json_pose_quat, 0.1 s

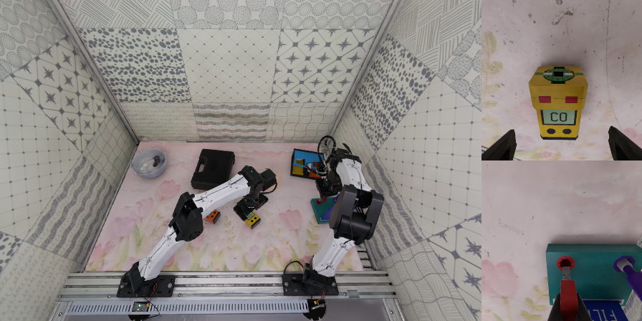R 328 -419 92, 0 0 -100, 7 -100 0, 11. L 261 -92 71, -5 -3 -100, 65 -76 -1, 92. Camera -106 -40 878, 63 -1 -78, -1 -100 1
{"right": {"position": [0.328, -0.419, 0.092], "rotation": [0.000, -0.999, -0.036, 0.002], "gripper": 0.011}, "left": {"position": [0.261, -0.092, 0.071], "rotation": [0.003, 0.938, 0.345, -0.030], "gripper": 0.092}}

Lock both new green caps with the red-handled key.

{"right": {"position": [0.328, -0.418, 0.086], "rotation": [0.003, -0.999, -0.036, 0.001], "gripper": 0.000}, "left": {"position": [0.260, -0.091, 0.070], "rotation": [0.001, 0.938, 0.345, -0.030]}}
